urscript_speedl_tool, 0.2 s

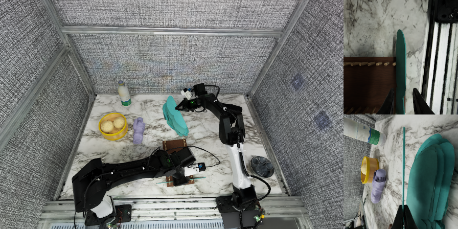R 56 805 674, -83 54 13, 56 78 30, 2. L 86 795 245, 43 90 4, 13 -1 -99, 25. Camera 896, 2 79 61, 100 -3 0

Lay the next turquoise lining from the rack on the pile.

speedl(in_tool([-0.002, 0.006, 0.002, 0.00, 0.00, 0.00]), a=5) # right
rq_move(255) # right
speedl(in_tool([0.004, -0.002, -0.001, 0.00, 0.00, 0.00]), a=5) # left
rq_move(185) # left
